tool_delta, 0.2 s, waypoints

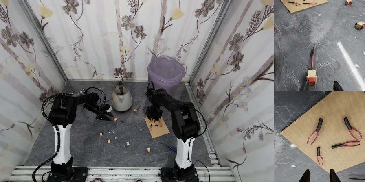R 123 798 427, -4 99 -15, 95 -1 -32, 26. L -168 820 453, 81 52 -28, -29 -5 -95, 30. Camera 864, 2 76 65, 100 -2 0

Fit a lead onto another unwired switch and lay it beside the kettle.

R500500500500500500499 L525531467515491493506
